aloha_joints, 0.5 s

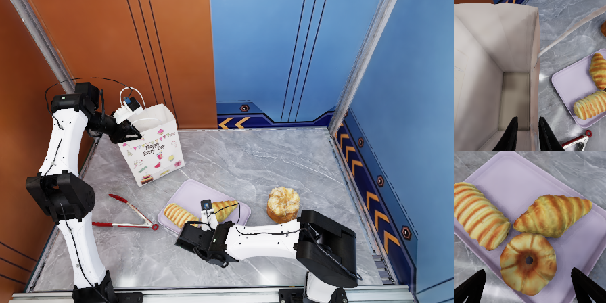R joints 72 96 56 -28 34 54, 198 2 82, 63 12 -76, 19 -98 0, 94. L joints 6 125 138 -84 37 57, 471 252 264, 34 -57 -75, -85 -53 1, 21. Camera -141 -59 863, 66 0 -75, -2 -100 -1
[0.109, 2.173, 2.417, -1.460, 0.654, 0.996, 0.22, 1.261, 1.671, 0.980, -0.496, 0.591, 0.941, 1.00]

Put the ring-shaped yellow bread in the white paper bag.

[0.101, 2.154, 2.382, -1.441, 0.612, 0.995, 0.00, 1.254, 1.775, 0.967, -0.412, 0.614, 0.986, 1.00]
